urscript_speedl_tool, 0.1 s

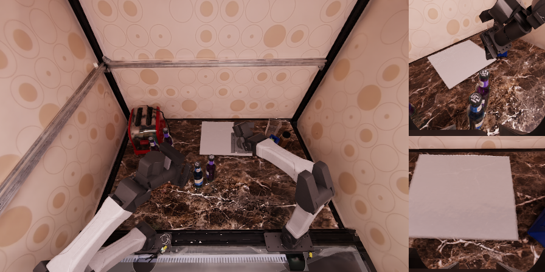R 184 750 527, 1 76 65, 100 0 -1, 53. L -77 617 335, 59 46 67, 75 -1 -66, 62. Camera 876, 0 77 64, 100 0 0

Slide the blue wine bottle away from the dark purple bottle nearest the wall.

speedl(in_tool([-0.015, -0.027, 0.026, 0.00, 0.00, 0.00]), a=5) # right
rq_move(75) # right
speedl(in_tool([0.006, 0.000, -0.004, 0.00, 0.00, 0.00]), a=5) # left
rq_move(41) # left
